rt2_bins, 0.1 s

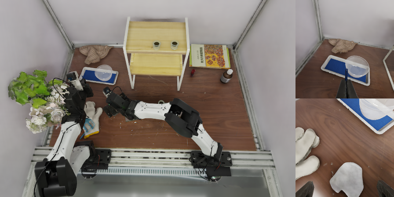R 280 215 63, 53 53 -66, 70 -71 0, 93. L 334 343 200, 96 11 -26, 13 -99 8, 2. Camera -146 -8 949, 46 3 -89, 2 -100 -2

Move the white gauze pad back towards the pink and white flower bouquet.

0 128 128 122 128 128 128 0 128 128 128 128 128 128 255
